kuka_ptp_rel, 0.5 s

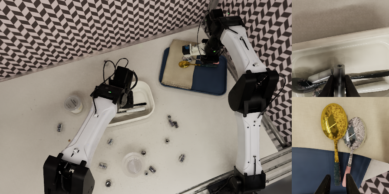R joints -13 146 141 -77 -1 -80, 509 -422 58, 12 -2 -99, 91 -39 12, 23. L joints -37 141 125 -56 -7 -20, 451 -12 42, 32 -8 -95, -28 -96 -1, 16. Camera 142 1 766, 37 -15 -92, -35 -94 1

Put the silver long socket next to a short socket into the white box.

R: PTP_REL {A1 -0.03, A2 -0.06, A3 -0.31, A4 0.28, A5 0.01, A6 -0.01}
R: GRIP(23.1)
L: GRIP(0.0)
